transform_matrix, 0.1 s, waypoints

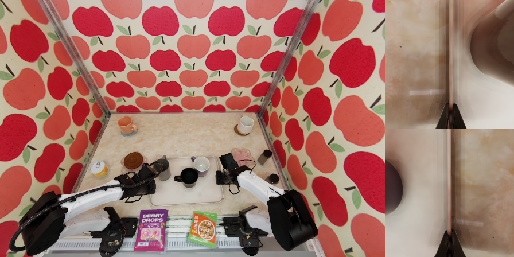R 219 -211 18, 29 17 -94, 5 -98 -17, 6. L 174 160 17, 32 -15 -94, 5 -98 17, 6. Camera -126 -50 868, 64 -1 -77, -1 -100 1
right matrix: 0.955 0.047 0.292 0.219 -0.005 -0.985 0.174 -0.211 0.296 -0.167 -0.940 0.018; gripper: 0.006
left matrix: 0.946 0.048 0.320 0.174 0.100 -0.984 -0.149 0.160 0.307 0.173 -0.936 0.017; gripper: 0.006

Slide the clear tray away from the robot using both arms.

right matrix: 0.959 0.053 0.278 0.220 0.003 -0.984 0.179 -0.211 0.283 -0.171 -0.944 0.032; gripper: 0.000
left matrix: 0.951 0.035 0.308 0.174 0.082 -0.986 -0.142 0.160 0.299 0.160 -0.941 0.030; gripper: 0.000
